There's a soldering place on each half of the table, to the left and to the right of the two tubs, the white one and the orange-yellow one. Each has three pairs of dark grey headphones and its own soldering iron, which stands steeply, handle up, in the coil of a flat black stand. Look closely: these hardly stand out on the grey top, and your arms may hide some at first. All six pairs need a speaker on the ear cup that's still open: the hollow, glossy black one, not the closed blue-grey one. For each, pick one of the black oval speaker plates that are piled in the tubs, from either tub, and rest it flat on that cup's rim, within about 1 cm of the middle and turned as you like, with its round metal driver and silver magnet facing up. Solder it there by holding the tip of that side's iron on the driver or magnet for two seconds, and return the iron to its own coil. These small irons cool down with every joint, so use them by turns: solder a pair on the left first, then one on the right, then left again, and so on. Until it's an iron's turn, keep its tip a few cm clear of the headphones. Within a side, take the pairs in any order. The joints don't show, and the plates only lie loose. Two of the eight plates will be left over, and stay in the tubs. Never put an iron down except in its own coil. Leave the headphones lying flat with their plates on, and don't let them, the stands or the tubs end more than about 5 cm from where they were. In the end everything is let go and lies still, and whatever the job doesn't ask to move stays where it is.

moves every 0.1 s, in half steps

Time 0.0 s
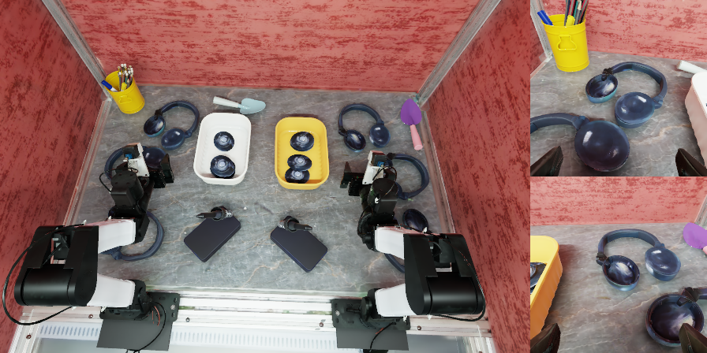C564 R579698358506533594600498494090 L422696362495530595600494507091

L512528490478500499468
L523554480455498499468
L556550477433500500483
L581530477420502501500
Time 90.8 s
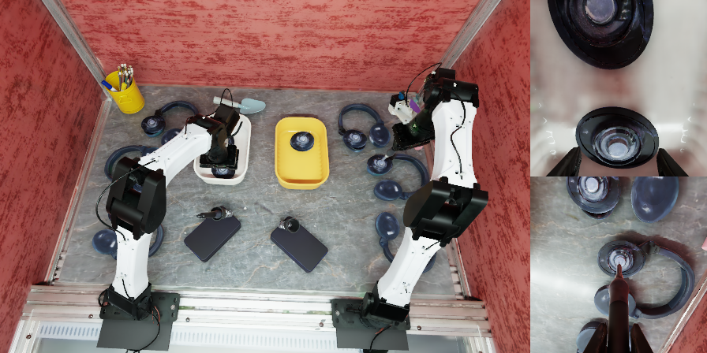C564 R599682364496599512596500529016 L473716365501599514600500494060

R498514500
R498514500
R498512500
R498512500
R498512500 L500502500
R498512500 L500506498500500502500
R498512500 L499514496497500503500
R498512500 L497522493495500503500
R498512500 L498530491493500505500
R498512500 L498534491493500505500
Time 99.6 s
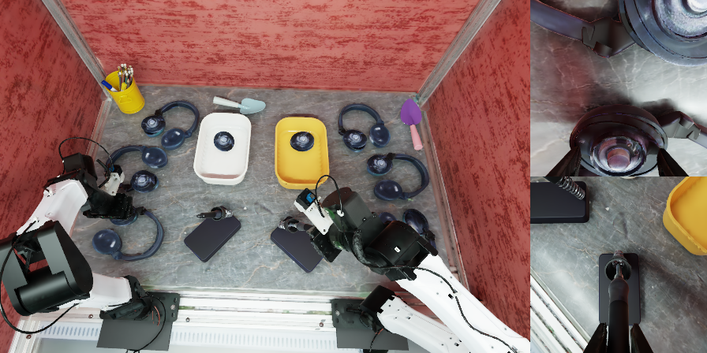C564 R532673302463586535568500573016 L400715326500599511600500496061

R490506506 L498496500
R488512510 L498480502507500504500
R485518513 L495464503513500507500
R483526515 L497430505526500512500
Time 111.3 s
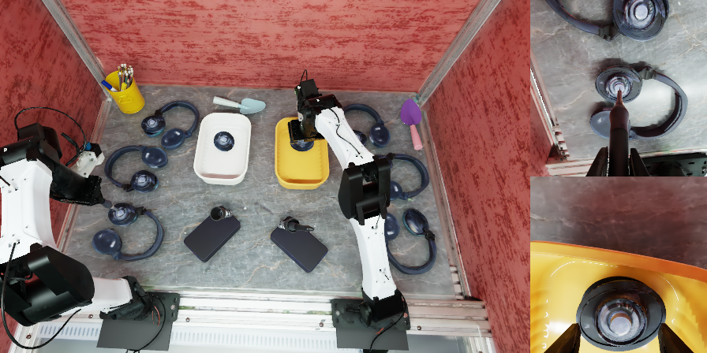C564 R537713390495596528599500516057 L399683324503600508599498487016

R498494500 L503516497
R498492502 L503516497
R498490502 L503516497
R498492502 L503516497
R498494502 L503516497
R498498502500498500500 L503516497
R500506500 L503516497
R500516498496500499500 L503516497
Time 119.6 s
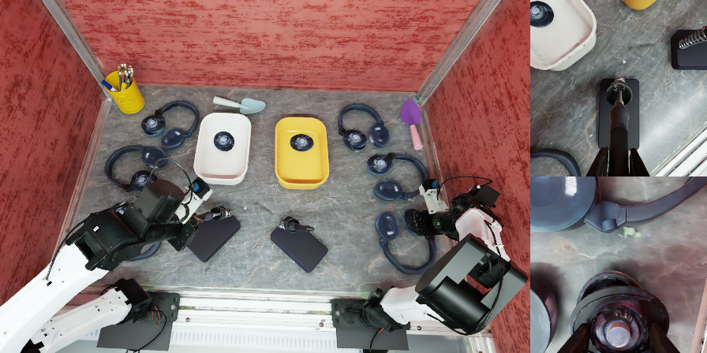C564 R619714320496595532599500512043 L466673308535585540574501433016

R498506498 L501506504
R498506498 L501504504
R498506498
R498504498
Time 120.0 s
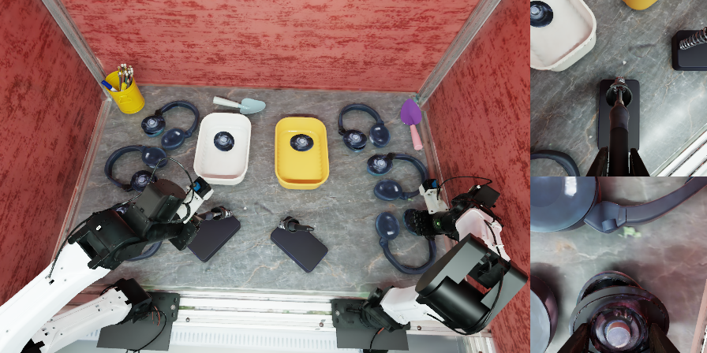C564 R619714320496595532599500512043 L466674308535585540575501433016

R498504498
R498504498
R498504498
R498504498500500500518 L502502500
R498504498500500500518 L503502503
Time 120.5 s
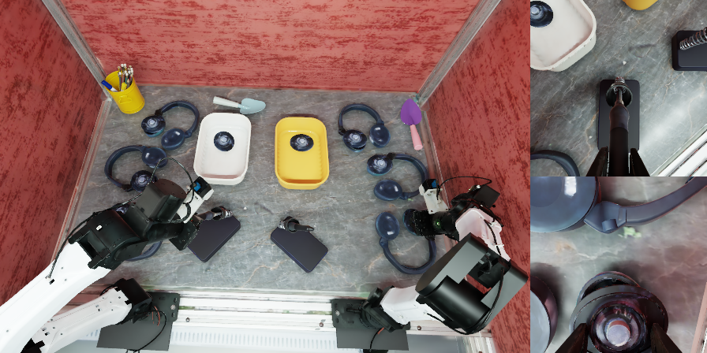C564 R619714320496594533599500512053 L466674308535585540575501433016

R498502498500500500515 L507504508502500498490
R497500495 L508506510
R499482496503502497500 L510512512
R500466498508502491500 L513514515505498497490
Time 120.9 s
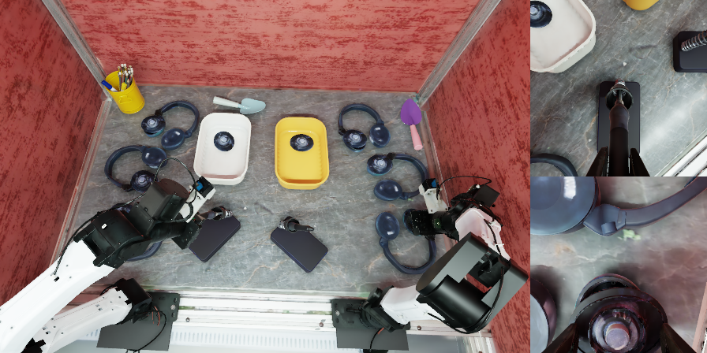C564 R619714320496594533599500512060 L467676309535585541575501434016

R498432500517500485500 L515520517
R499400504525500477500 L516524520502498498490
R478380499525494479473 L518526520500500500490
R453382492520490484473 L519526518
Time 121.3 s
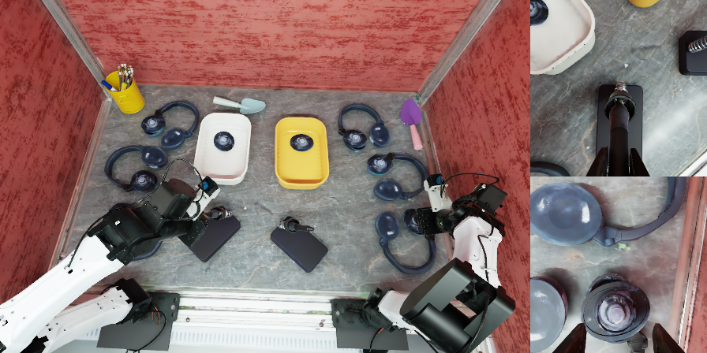C564 R617702321505590543598488513041 L469681312533585540575501434016

R412398479509482496485 L515522516500500500490
R385406473502478502500 L512516511500500500490
R367408471496474507500 L507506508
R360408468496474509500 L503502503500500500490
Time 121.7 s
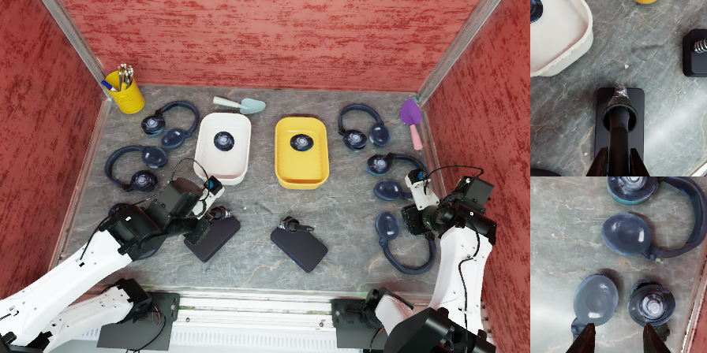C564 R602690319499589546596487526034 L470684313533586539575501434016

R360410466494476509500
R361412464492478509500
R364412465492480507500
R368412465494482507500
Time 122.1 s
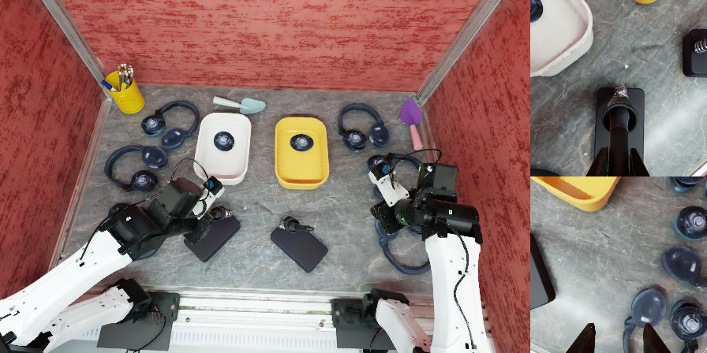C564 R576677317485589542588493547034 L470684313533586539575501434016

R373416462494482507500
R377418461496484507500
R384430448498484508500
R393444438498484508500
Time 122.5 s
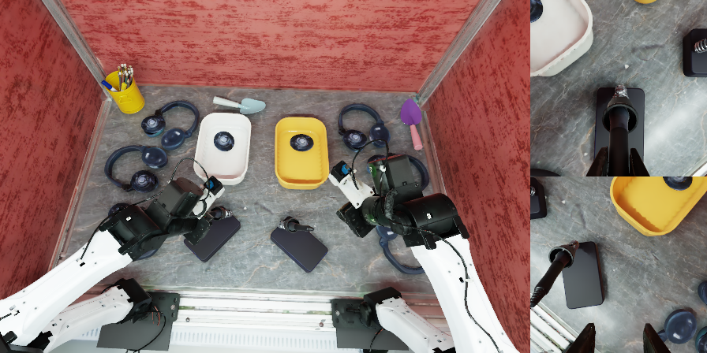C564 R548665310472590534575499566034 L470685313533586539575501434016

R414466434500486508500
R429478440504490509500
R458494458507496506500
R475506474507498504500
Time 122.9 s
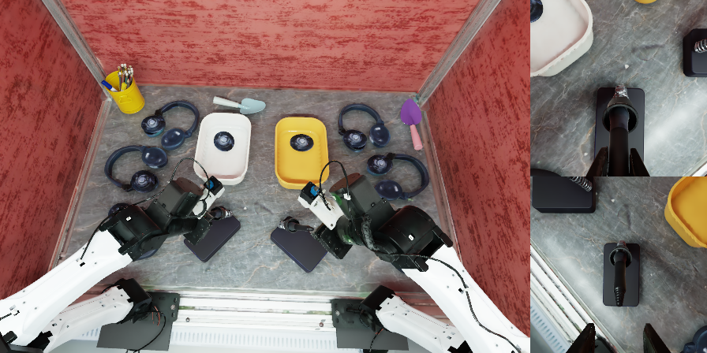C564 R535664300465590527566503575034 L470685313533586539575502434016

R495502497507506504500
R500490508509506504500
R501480513513506505500
R503480513513504505500
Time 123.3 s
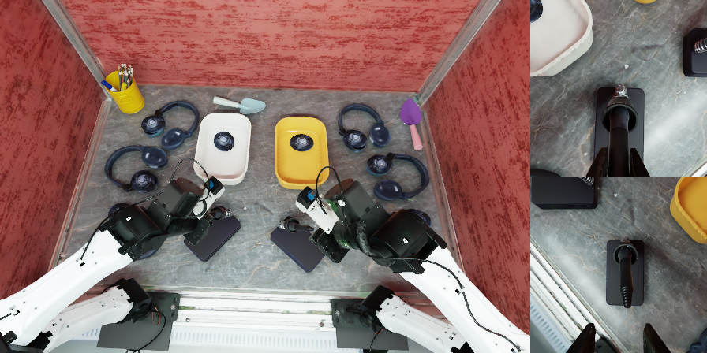C564 R534667298466590526566503575034 L470685313533586539575502434016

R504480511511504504500
R504480511511504504500
R504482509509504504500
R503486507507504504500
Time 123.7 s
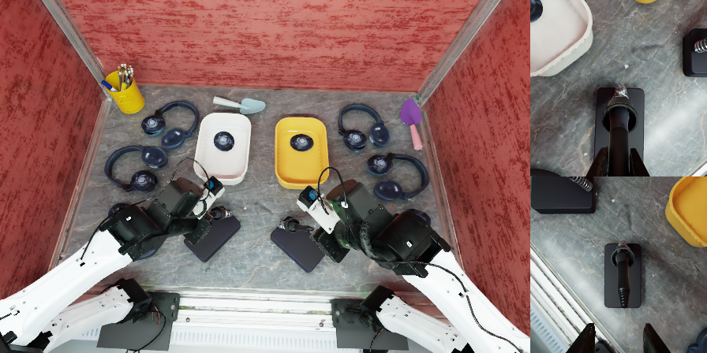C564 R534666299465589529567502575034 L470684313533586539575502434016

R501490506
R499494504
R500496502
hold
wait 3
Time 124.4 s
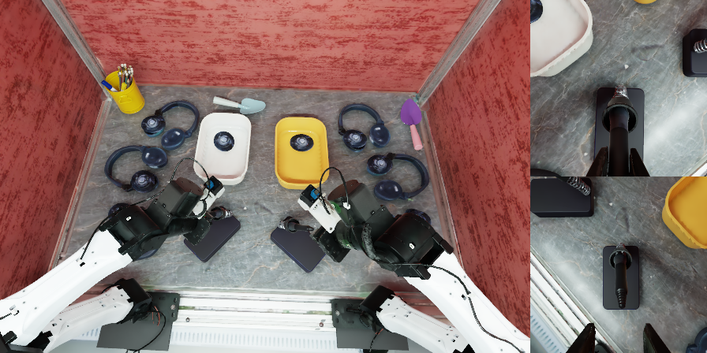C564 R534665299465588531567501574034 L470684313533586539575502434016

hold
hold
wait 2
R492506509503498503500 L500500500500500500519
R484510517507498506500 L500500500500500500519
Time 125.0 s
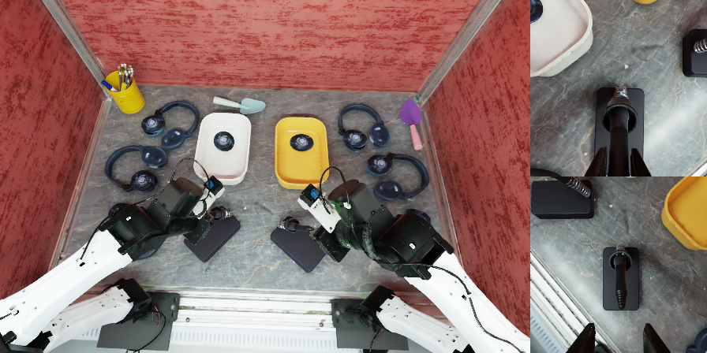C564 R534664300464588532567501574034 L470684313533586540575502434025

R474534527507498508500 L500500500500500500516
R469558532507498508500 L497504497
R469580532503498507500 L492502490497500503500
R469584532503498507500 L485498484495500505500
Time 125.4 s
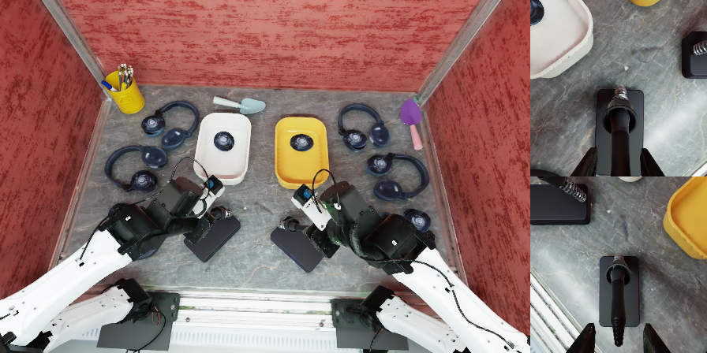C564 R531673303463587533567501574034 L471684313533586540575502434033

R472572527 L473474472495500503500
R477564520499498504500 L462452459
R485544511 L456422450500500500500
R491534504496498499500 L451410444502500498500
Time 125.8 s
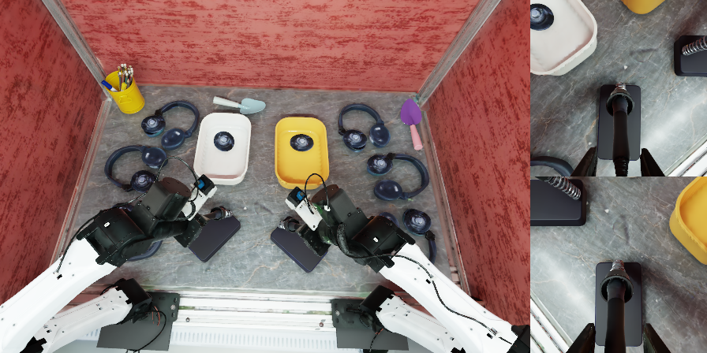C564 R529682306462586534567501574034 L467673310536583542575501434033

R496524499 L458420450502500498500
R498520498 L462436457500500500500
R499520496 L473470472497500503500
R499518494 L483494484495500505500
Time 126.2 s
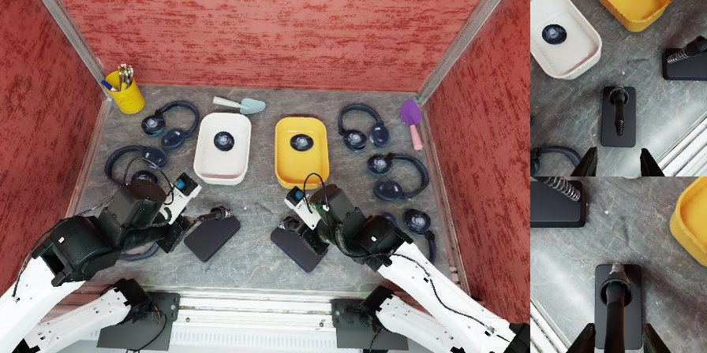C564 R528682307461586534567501574034 L464660306539579546575501434033

R501518494 L488512487495500505500
R501518494 L492512490495500505500
R501516494494500499466 L491512492495500505500
R501512494496500499466 L491512492495500505500
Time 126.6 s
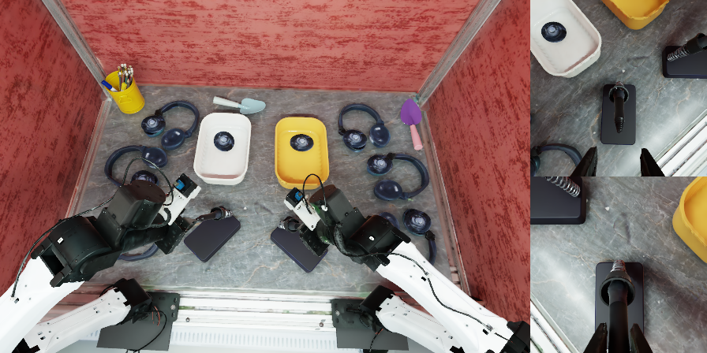C564 R528683306462587533567501574015 L464660305539580546575501434033

R501504496498500500485 L493510492
R501504494496500499485 L493510494
R508498490497500497485 L495508495
R514494485 L497506497
